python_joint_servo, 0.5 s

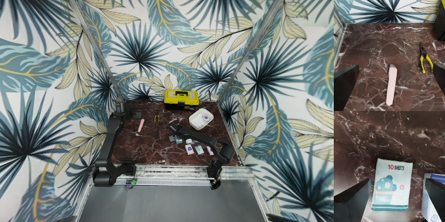R joints 49 100 65 -43 16 29, 265 -67 60, 35 -2 -94, 29 -95 13, 65. L joints 0 70 74 -44 1 0, 354 302 285, 76 -2 -64, -1 -100 2, 86. Camera -95 40 891, 61 0 -79, 2 -100 1
right.servo_j([0.862, 1.742, 1.143, -0.746, 0.281, 0.514])
right.gripper.move(0.065)
left.servo_j([0.000, 1.222, 1.294, -0.770, 0.020, -0.007])
left.gripper.move(0.086)

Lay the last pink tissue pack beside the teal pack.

right.servo_j([0.546, 1.919, 1.486, -0.938, 0.193, 0.144])
